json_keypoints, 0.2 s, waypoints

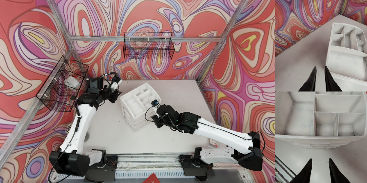R 215 -35 226, 58 39 -71, 58 -82 2, 39. L 340 191 308, 63 -51 -58, -66 -75 -6, 18. Camera -123 75 879, 63 -1 -77, -1 -100 0
{"right": {"points": [145.0, -82.3, 311.6, 198.0, -11.3, 225.5, 232.1, -59.7, 226.9]}, "left": {"points": [264.7, 252.4, 377.7, 328.0, 177.1, 306.5, 353.0, 205.4, 308.8]}}

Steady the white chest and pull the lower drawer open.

{"right": {"points": [135.4, -86.5, 280.8, 192.7, -8.2, 203.0, 229.7, -62.0, 203.5]}, "left": {"points": [269.2, 237.3, 387.4, 321.7, 156.5, 314.0, 346.5, 177.8, 315.6]}}
